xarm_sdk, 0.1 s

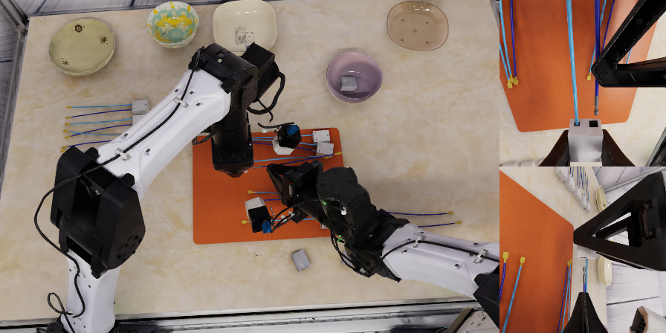R 296 -1 106, 64 66 -39, 47 5 88, 1. L 307 70 104, -15 -1 -99, -98 -11 15, 24. Camera 6 12 853, 37 4 -93, 1 -100 -4
right.set_servo_cartesian([295.7, -1.4, 106.2, 113.9, -16.2, 128.6])
right.set_gripper_position(5)
left.set_servo_cartesian([306.9, 69.8, 104.3, 171.2, 0.5, -83.6])
left.set_gripper_position(217)

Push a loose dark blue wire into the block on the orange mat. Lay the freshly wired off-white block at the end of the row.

right.set_servo_cartesian([294.8, -2.5, 103.1, 114.6, -16.0, 128.5])
right.set_gripper_position(0)
left.set_servo_cartesian([307.6, 69.6, 105.2, 171.5, 0.3, -83.7])
left.set_gripper_position(0)
